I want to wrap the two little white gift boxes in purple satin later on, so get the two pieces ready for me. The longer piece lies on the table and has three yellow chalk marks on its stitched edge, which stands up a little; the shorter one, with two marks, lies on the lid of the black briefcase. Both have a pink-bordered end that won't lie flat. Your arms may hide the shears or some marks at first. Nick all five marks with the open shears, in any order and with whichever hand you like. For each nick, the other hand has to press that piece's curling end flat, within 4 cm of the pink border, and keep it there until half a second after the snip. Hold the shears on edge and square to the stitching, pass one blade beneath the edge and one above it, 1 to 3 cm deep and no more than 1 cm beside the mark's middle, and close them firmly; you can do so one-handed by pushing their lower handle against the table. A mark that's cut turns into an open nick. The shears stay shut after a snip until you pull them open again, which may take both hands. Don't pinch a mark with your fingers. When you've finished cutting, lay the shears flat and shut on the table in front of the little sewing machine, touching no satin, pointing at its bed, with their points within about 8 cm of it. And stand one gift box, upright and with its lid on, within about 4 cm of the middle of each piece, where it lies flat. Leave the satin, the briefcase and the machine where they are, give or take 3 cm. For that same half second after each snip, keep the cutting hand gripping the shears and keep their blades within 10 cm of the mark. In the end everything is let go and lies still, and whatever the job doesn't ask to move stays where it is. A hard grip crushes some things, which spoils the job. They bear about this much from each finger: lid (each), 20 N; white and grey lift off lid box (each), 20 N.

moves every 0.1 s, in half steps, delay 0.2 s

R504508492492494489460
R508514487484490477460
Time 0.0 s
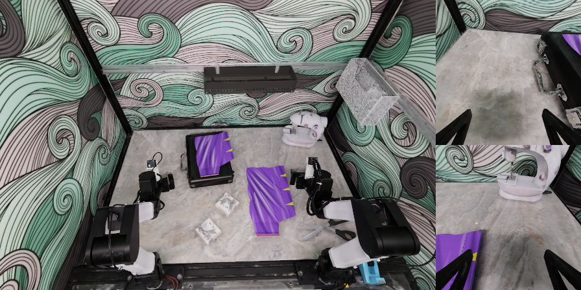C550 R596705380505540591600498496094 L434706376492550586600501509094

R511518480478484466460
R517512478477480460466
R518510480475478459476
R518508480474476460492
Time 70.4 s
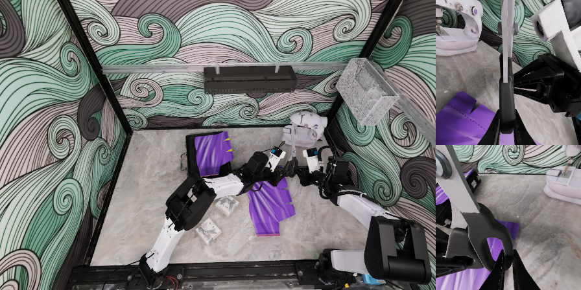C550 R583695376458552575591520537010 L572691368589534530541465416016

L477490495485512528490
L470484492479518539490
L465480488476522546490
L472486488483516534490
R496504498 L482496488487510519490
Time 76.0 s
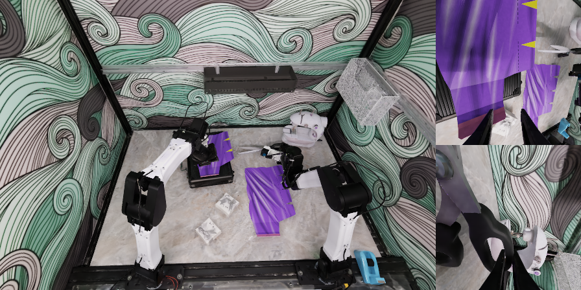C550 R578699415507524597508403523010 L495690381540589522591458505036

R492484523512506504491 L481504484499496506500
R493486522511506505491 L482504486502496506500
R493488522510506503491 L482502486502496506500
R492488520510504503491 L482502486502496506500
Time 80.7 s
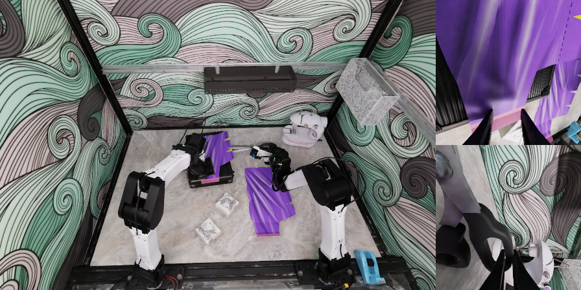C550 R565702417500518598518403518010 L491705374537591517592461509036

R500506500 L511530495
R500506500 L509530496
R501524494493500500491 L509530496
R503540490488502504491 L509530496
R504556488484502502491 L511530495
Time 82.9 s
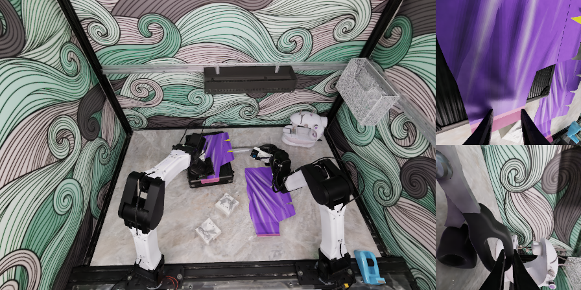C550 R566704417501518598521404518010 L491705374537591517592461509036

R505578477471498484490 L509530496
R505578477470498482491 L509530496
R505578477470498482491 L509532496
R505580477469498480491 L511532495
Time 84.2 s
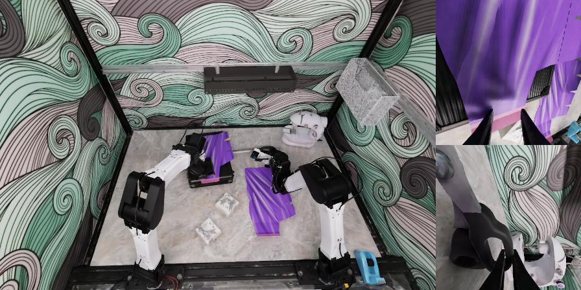C550 R566707416500520598524405520010 L491704374537591517592461509036

R549482514 L506454513
R553470512501500492491 L503446510
R546458509500498490491 L499446506494504502500
R543448509502496489491 L500436510496504501500
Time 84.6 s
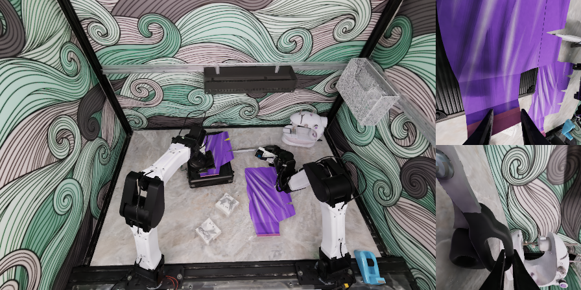C550 R572707418501520598525405520010 L492696377537591518591461509036

R550424508503498490491 L506438513505512497500
R550400508507498495491 L511450509513520494500
R529388506505498514491 L519460509517526490500
R508378504508498531491 L526454513525530487500
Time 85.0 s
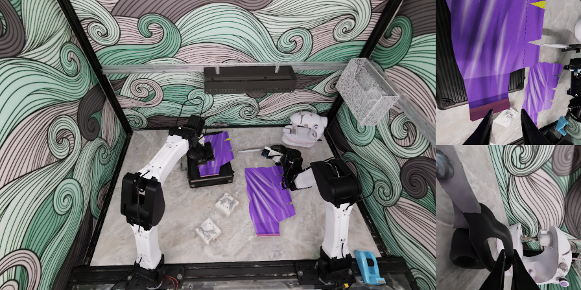C550 R582708418502527596522406526010 L492685380538590520591460506036

R486374500510498545491 L534446520533532484500
R476374500511500554491 L541440527541534481500
R473380500512502558491 L545442529547534479500
R467384499511502561491 L550452526547534479500
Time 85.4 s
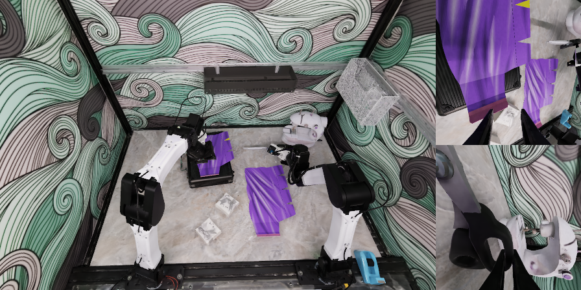C550 R584704416500535594533412533010 L494683381543588522590457494036

R459390497511502561491 L555466522547534479500
R448392495511500561491 L561472523547534479500
R440396496511500561491 L563474524548534478500
R428400492511500561491 L568470523550536477500
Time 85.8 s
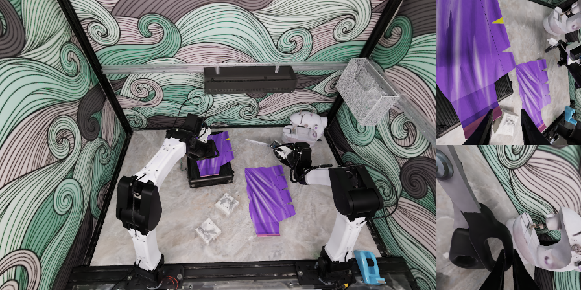C550 R582703412495542591556426537010 L497680383551580530586454476036

R423404491510500562491 L571466521550538477500
R421406490510500562491 L570462519550538477500
R424406490507502561491 L570460519549538480500
R424406490507504561491 L570462516549538480500
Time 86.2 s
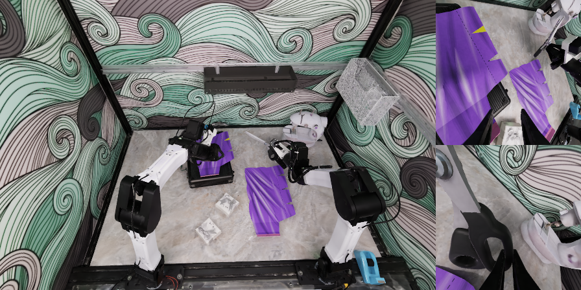C550 R573703408486547587576449540010 L504682385562570535577454457036

R427406491505504563491 L572464518548538481500
R429402494507504561491 L572472518544538483500
R434398498507504561491 L574480521543538484500
R437394501507504561491 L576494520538538485500
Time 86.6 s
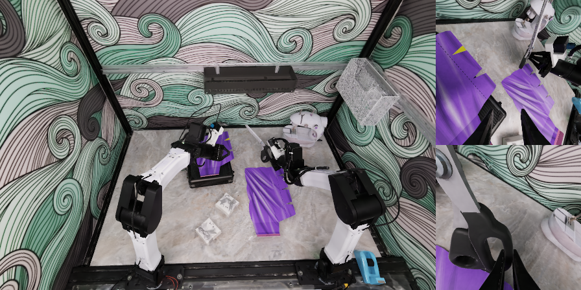C550 R564704404478551583588474539010 L511679387571559538567459439036

R439392504508504563491 L578498520540536487500
R439388507508502563491 L581494521541536485500
R441382510509502565491 L583488520544536483500
R440380513511500563491 L586486520546536482500
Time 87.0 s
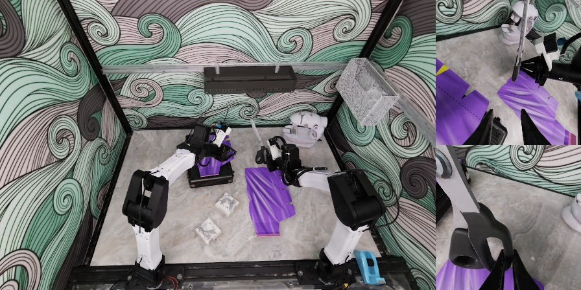C550 R558706401470554579594502534010 L519683390578552535557465426036

R451378518518498549491 L584484521538528485500
R461378521524496534491 L579482522531522488500
R467378523529496521491 L573480519524516488500
R471380525532494514491 L558478515519512489500
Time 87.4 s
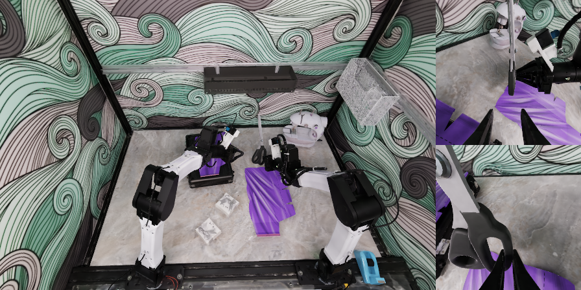C550 R555706399463554576593523529010 L526686392583546533548472417036

R472380527534494510491 L548486512516510491500
R475380527534494510491 L544488513513508494500
R477386526533494508491 L544490513511508495500
R483408522527496508491 L543492511511506495500
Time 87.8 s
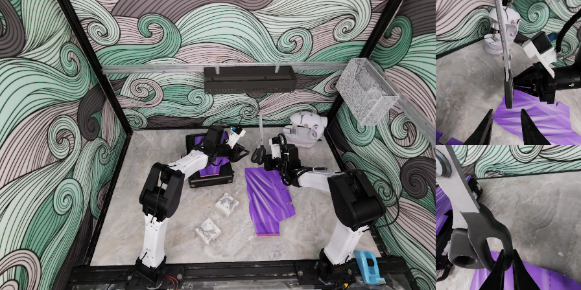C550 R553703400461551576592527529010 L533686394585543532545475414036

R492446513518498504491 L539494509508506494500
R498486504507500500491 L537496511508504494500
R502512499 L538494512508504494500
R503516498 L535492512508504494500
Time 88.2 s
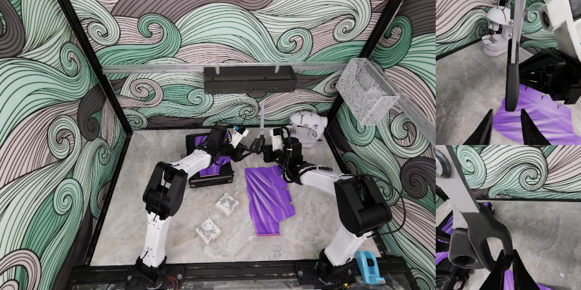C550 R551689403457539582590527534010 L536687394585542531544475414036

R503516498 L531490510511504495500
R503516498 L525488507508504494500
R504516499 L522488507508504494500
R503516498 L522488507508504494500
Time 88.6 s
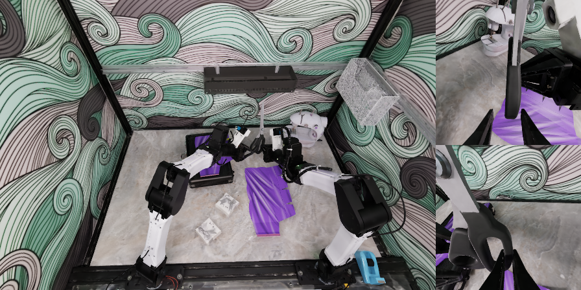C550 R550689403457539582590527535010 L537687395585542531544475413036

R503514498 L522488507508504494500
R502514499 L521490505508502494500
R502514499 L514492502505502497500
R500514497 L507494503
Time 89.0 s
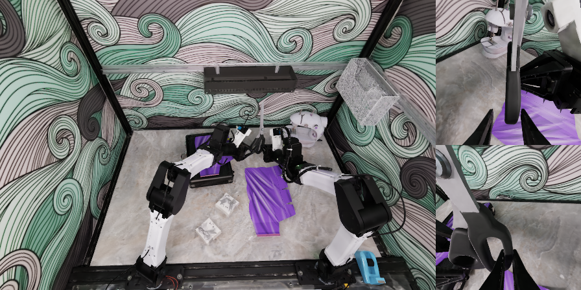C550 R550689403457539582590526535010 L539686396586540531543477412036

R502512499 L501496502
R502510499
R502504499
hold
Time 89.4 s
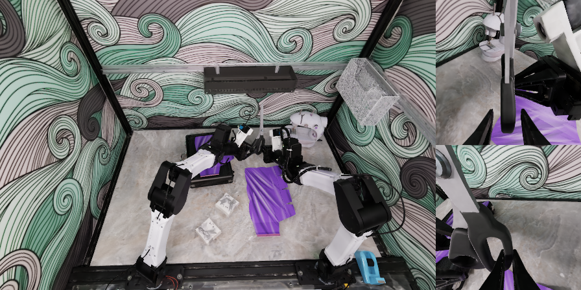C550 R550691403457540581590526534010 L540685396587539531542478412036

L497504500
hold
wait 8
L499502498500500500464
L499502498500500500464
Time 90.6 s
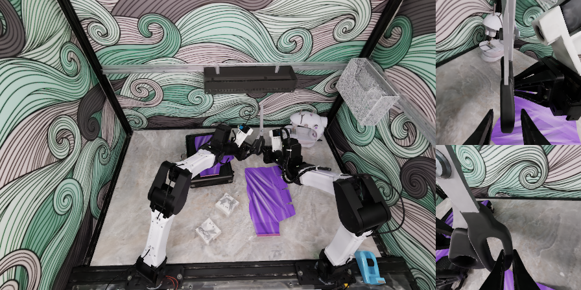C550 R551691403458540581590526534010 L540685396587539531542478412036

L499502498500500500485
L499502498500500500485
L499502498500500500485
L489496495492504516490
L477490492485510530490
L470480489480512544490
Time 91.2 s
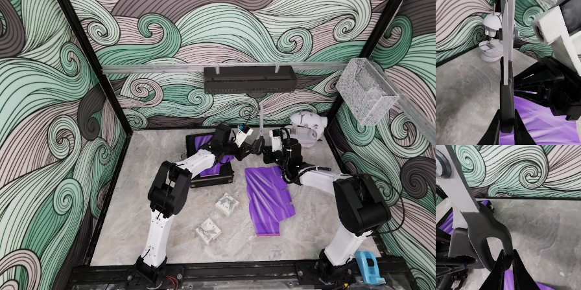C550 R551691403458540581590526534010 L540686396587539531542478412016

R498496501 L465478485476514549490
R494500499 L470486485481510538490
R492502496 L476496483486504525490
R491504494498494497491 L481502484489500513490
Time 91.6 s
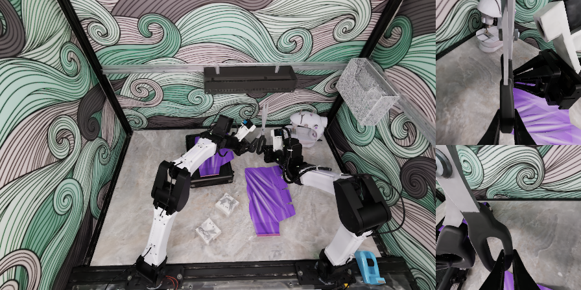C550 R552690404459539583591527532010 L538682396579558520539479410016

R493502497 L489502488493500507490
R496496501 L491498494496498505490
R497492502 L495494496
R498490504 L496492501
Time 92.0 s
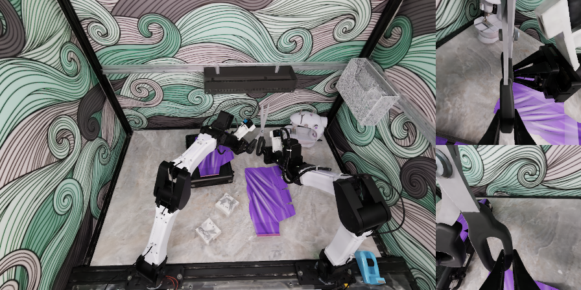C550 R551692402458542581591525533010 L536683395576562518540476411016

R499488506 L496492501
R499488506 L497492502
R500488507 L500494503
R500488507 L501494502
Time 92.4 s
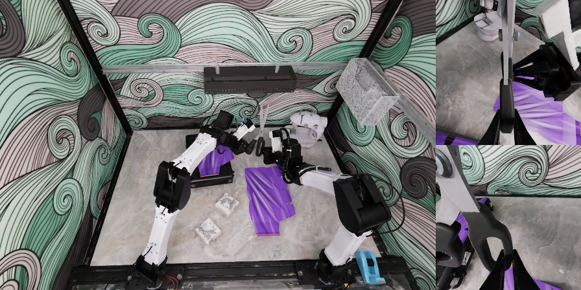C550 R551692402458542580590526534010 L535683394575563517541476412016

R499490506 L501494502
R501490504 L500494503
R501490504 L500496503
R501492504 L500496503
R501492504 L501496502
R501492504
R500494503
R500494503
R501496502
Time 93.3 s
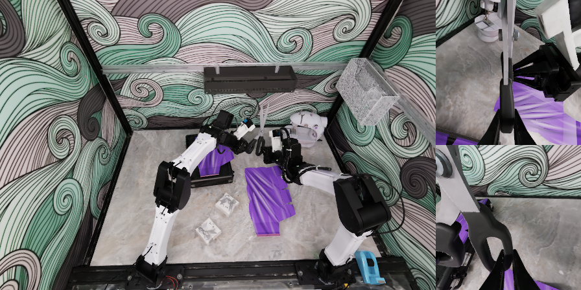C550 R551692403458541581590526534010 L536682395576563518540477412016

R501496502
R500496503
R500496503
R501496502
hold
L499500498500500500521
L499500498500500500521
L499500498500500500518
R502510496 L502498496
R504518492493502497491 L501498494
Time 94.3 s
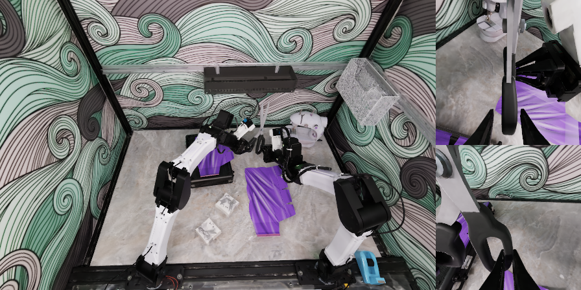C550 R550689404457538582590526535010 L535682395575564519542478412035

R504520492493502497491 L501498494
R504520492493502497491 L484486492
R504520492493502497491 L470470489
R504520492493502497491 L454450484
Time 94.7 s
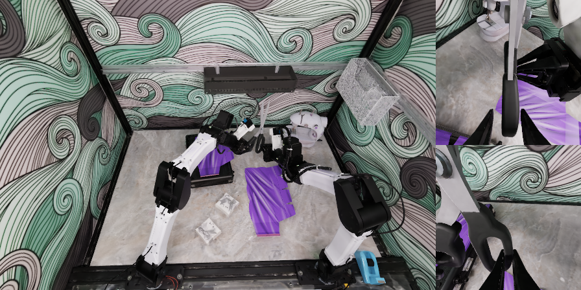C550 R550689404457537582590526536010 L535683395574564519542478412036

R504518492493502497491 L437436484
R526516513500510493491 L432446480492490499500
R548514532507520485491 L435462478484478502500
R564512552515528477491 L441484473475468503500
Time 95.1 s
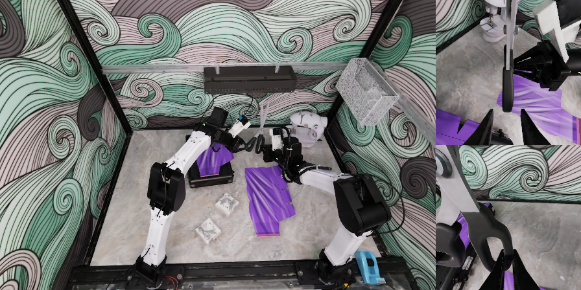C550 R550689404457539582590526535010 L528676394574564521543479412036

R574514570522536472491 L444494476472462505500
R581508580527540469491 L442504485470454506500
R582490584533540467491 L439508490470452506500
R586470583538538468491 L439516490470450506500
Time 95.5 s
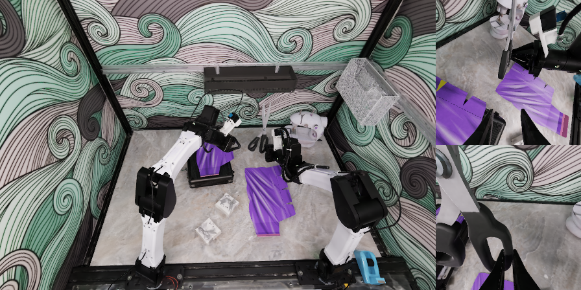C550 R558694408471540587596515526010 L520671389571566525554472421036

R590458581540536469491 L439520490471448508500
R586462579538534468491 L439522490473446507500
R576468576536534467491 L439522490476446507500
R551474555525512431491 L439524490477446506500
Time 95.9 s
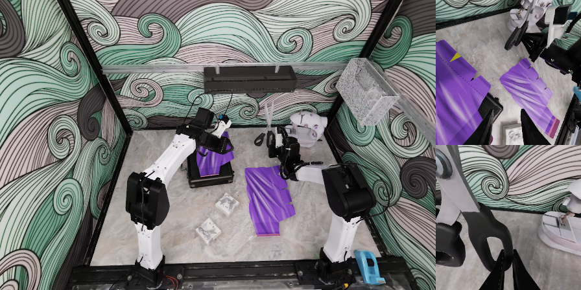C550 R571695419493531595599494509010 L511672386561573531573464442036

R532476534515494396491 L438522492480446507500
R518474519507482368491 L441526493482446506500
R514476517503474353491 L443528496483446504500
R512480516502472347491 L449534497482446503500
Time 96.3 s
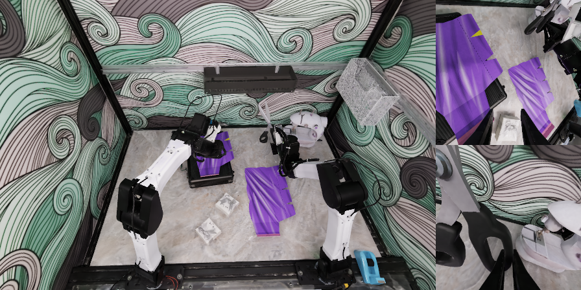C550 R575694424503525597589454509010 L502676381550579536586462465036

R509482516499470344491 L453536499484444502500
R513494532502492376491 L457542498484446502500
R517504544508510408491 L463542499487448502500
R516504543512518445491 L473530504491460501500
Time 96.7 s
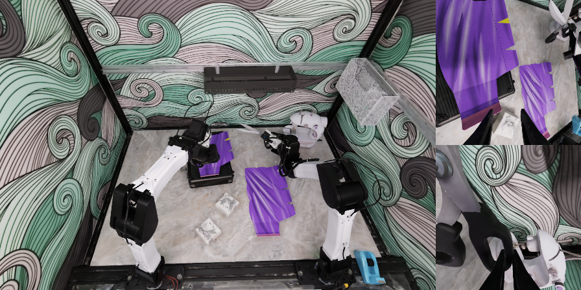C550 R575693425504525597534409522010 L496682378540584538592461491036

R506508533510514469491 L483524507497474502500
R493500525510508486491 L491520509501484502500
R485490528512502496491 L495520506503490500500
R484492526513502501491 L497518507503492500500
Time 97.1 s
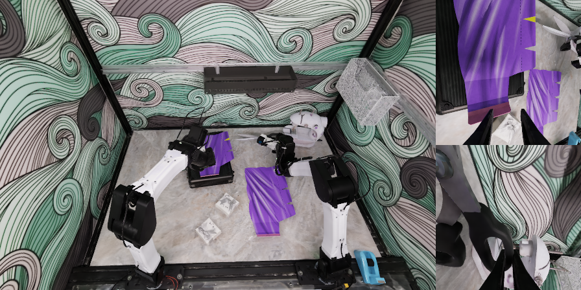C550 R577697429515523596513403521010 L492686378534586539592461506036

R485500520508500501491 L500514507
R485506520508500501491 L500512507
R484506519507500503491 L501514504
R483506522507500503491 L501514504
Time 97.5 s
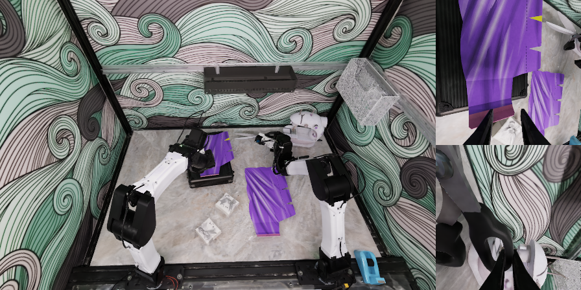C550 R575698432515520597511402519010 L491689378533586540592461508036

R487502516508500504491 L501510504
R490498514508502504491 L502506506
R495498511507502503491 L502504506
R495496511507502503491 L501502504
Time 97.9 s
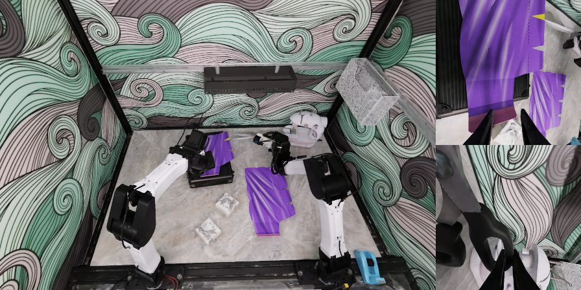C550 R574699433514520597510402519010 L491690377533585540592461508036

R495496511507502503491 L500504503
R495496511508502504491 L500504503
R496496508507502503491 L500504503
R498498504
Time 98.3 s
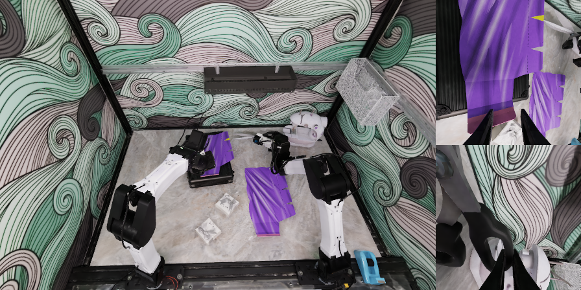C550 R574699434514519597510402518010 L492690378532585541592461508036

R500496503
R501496502
hold
hold
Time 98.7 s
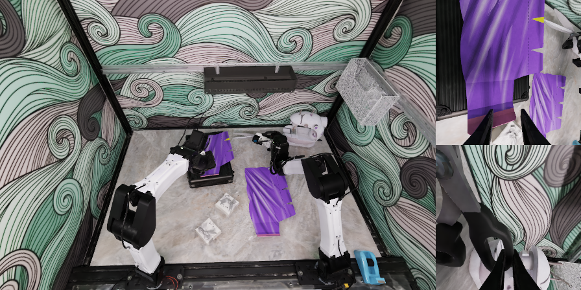C550 R573699434515517597511402516010 L492690378532585542592461509036

hold
hold
R497504500498498501491 L502510496484508499500
R493506500 L503518493469516498500
R489506498496496501491 L504522492455522495500
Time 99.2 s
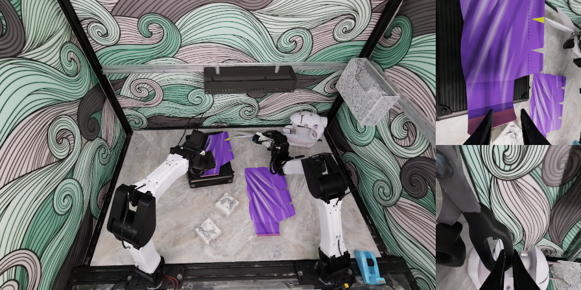C550 R573698435515517597512402515010 L491691378531585542592462509036

R486506498496496501491 L504528485448526495500
R484508499494494499491 L500548468458520496500
R482508498494494499491 L500562456470516496500
R473508497494492499491 L501566453480510497500
